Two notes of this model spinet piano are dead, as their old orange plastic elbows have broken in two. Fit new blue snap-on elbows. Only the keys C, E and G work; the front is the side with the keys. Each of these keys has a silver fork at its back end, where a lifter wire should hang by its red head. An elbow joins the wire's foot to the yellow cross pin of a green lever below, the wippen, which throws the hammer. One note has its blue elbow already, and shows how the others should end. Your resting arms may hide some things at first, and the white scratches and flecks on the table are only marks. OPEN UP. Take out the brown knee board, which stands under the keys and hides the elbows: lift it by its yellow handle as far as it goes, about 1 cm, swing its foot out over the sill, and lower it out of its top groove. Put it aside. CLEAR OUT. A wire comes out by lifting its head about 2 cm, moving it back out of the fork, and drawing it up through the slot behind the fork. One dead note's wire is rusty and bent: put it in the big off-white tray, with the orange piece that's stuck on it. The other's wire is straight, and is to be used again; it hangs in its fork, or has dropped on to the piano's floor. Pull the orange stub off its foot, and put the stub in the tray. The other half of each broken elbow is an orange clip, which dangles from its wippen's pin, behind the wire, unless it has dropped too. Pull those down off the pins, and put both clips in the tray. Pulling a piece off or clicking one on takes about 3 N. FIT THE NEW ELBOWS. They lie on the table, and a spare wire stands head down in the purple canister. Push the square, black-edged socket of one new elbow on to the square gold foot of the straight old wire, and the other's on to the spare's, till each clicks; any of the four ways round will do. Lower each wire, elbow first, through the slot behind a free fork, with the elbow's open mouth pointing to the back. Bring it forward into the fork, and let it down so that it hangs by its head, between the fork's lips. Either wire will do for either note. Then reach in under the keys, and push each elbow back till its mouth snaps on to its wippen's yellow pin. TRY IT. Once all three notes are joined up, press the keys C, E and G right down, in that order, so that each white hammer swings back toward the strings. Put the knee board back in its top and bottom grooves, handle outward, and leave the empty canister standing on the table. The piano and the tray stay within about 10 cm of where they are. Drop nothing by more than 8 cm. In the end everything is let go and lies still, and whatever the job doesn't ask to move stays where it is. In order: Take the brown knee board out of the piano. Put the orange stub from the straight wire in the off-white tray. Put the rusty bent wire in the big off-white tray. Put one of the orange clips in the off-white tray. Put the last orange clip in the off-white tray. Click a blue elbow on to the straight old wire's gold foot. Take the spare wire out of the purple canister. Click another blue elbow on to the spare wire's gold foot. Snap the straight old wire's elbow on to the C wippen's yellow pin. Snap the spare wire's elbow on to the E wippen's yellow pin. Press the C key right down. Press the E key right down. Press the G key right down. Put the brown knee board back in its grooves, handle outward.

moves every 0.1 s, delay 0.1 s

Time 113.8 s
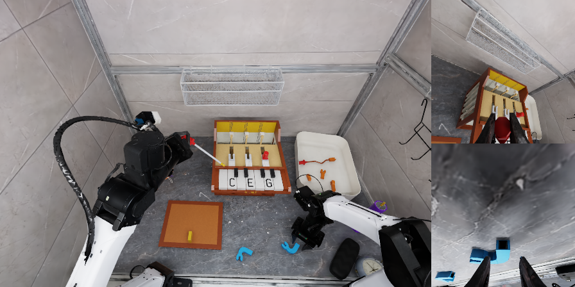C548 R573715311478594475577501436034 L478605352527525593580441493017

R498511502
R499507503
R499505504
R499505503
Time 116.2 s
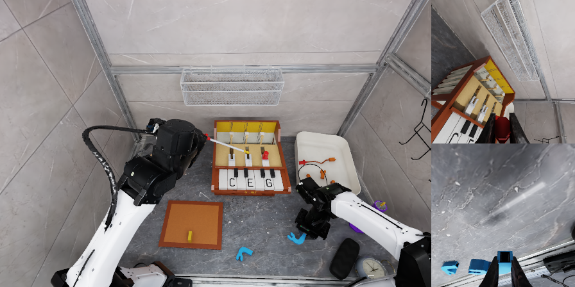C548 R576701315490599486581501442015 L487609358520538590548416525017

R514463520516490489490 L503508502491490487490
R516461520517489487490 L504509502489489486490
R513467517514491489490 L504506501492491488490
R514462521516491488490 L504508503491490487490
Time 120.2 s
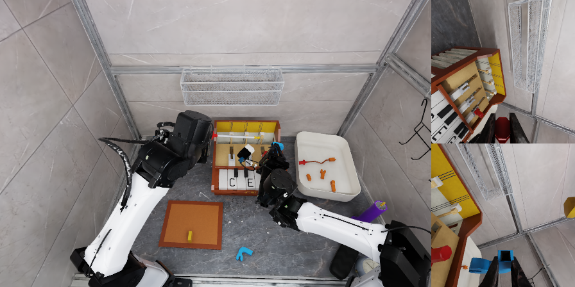C548 R547635366529492595528405484015 L491613360515549586517413547017

R484469496510498500490
R485469497509498502490
R490469497509498503490
R493470498509499504490
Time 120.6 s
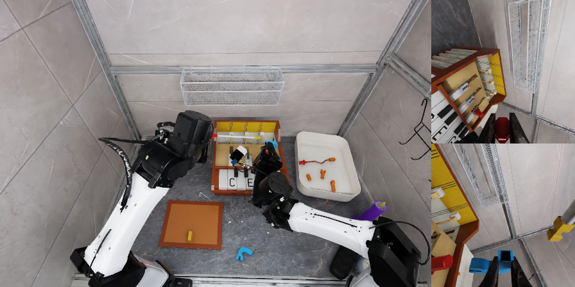C548 R541633365526487596522404481015 L491613360515549586517413547017

R494473498508499504490
R492474498508499504490
R493475497507498504490
R494475497507499504490
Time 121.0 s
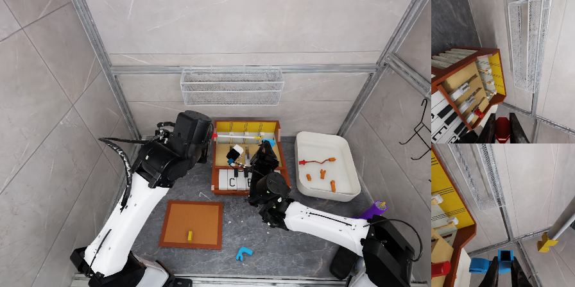C548 R539631365525485596520404480015 L491613360515549586517413547017

R498477498507499505490
R500477498507499505490
R501479498506499506490
R502479498506499506490
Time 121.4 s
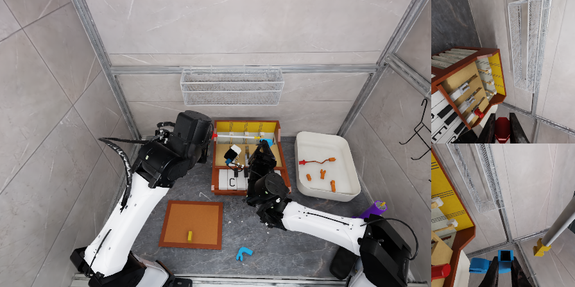C548 R537630365525484596519404479015 L491613360515549586517413547017

R502479498506499506490
R502479498506499506490
R501481498506499505490
R501487499504499504490
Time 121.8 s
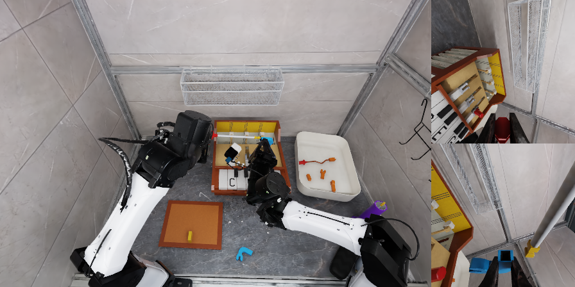C548 R537628365525482595522405477015 L491613360515549586517413547017

R501494499
R500498500
hold
hold
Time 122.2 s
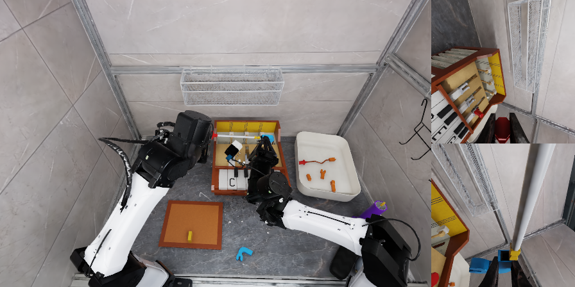C548 R537625365525480595524406474015 L491613360515549586517413547017

R500498496
R499495492500501500490
R500495493
R501496494
R504497497
R505497498
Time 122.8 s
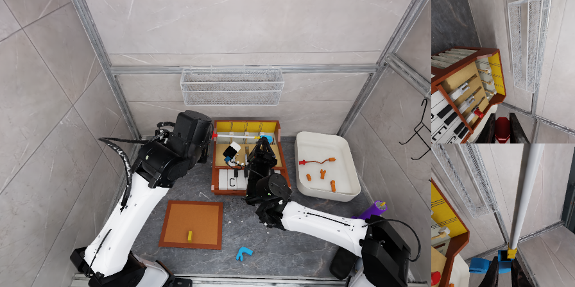C548 R536625363523480595524406474015 L491613360516549586517413547017

R505497498
R505498498
R504498498
R503498498
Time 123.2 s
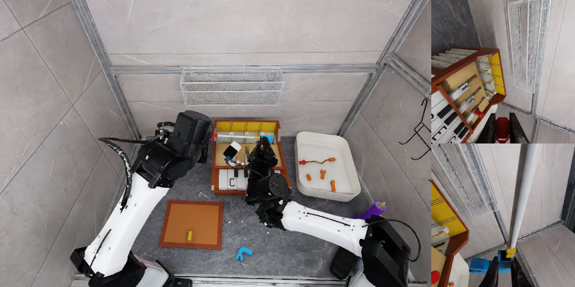C548 R536625363525480595523406474015 L491613360516549586517413547017

R502498498
R502497498
R501497499
R501497499
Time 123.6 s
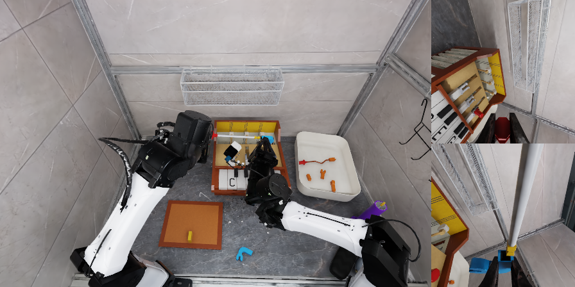C548 R537625363526480595523406474015 L491613360516549586517413547017

R501497499
R501497499
R501498499
hold
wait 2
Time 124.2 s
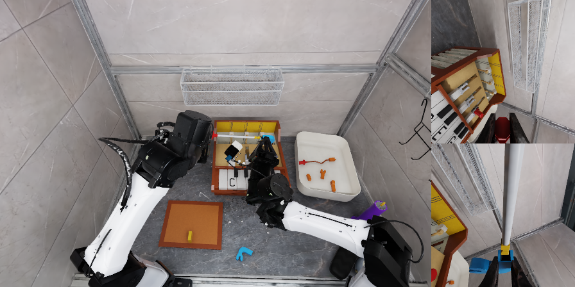C548 R537624363526480595524407474015 L491613360516549586517413547017

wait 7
R498501500
R497501500
R497501500
R497501501
R497501501
R497501501
R497501501
